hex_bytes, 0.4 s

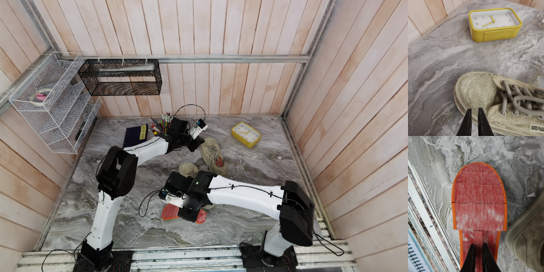R -58 752 269, -22 97 7, 30 0 95, 10. L -8 783 630, 67 59 44, 56 -1 -83, 9. Camera 869, 0 76 64, 100 0 0

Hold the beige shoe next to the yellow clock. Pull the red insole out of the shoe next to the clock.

6907FA9CA8077FF7FCFFF800800800800800800E6A
